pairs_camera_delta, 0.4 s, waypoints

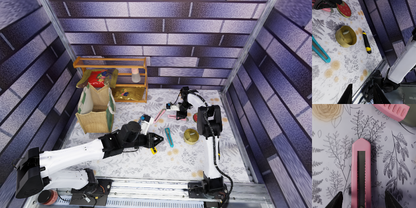R 159 85 996, -26 58 77, 14 -77 63, 56. L 18 173 682, 85 8 53, 53 -14 -84, 28. Camera 849, 0 -63 -77

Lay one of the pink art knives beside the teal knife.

R: position x=-3 y=+4 z=+3 rotation rx=-0.1 ry=+0.7 rz=-0.1 grip=+1 | L: grip=+1
